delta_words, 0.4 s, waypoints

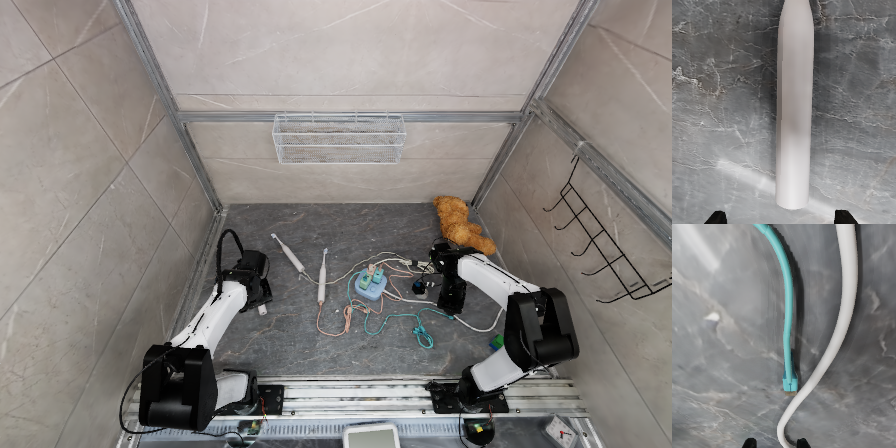R 367 823 352, 24 96 -14, 45 2 89, 18. L -247 803 375, -15 95 26, 91 3 41, 50. Camera 886, 0 76 65, 100 -1 0

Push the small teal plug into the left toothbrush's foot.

R left 6 down 38 away 8 tipaway 1 ccw 6 close 1 L left 10 down 37 away 35 tipnear 6 tipright 4 open 1
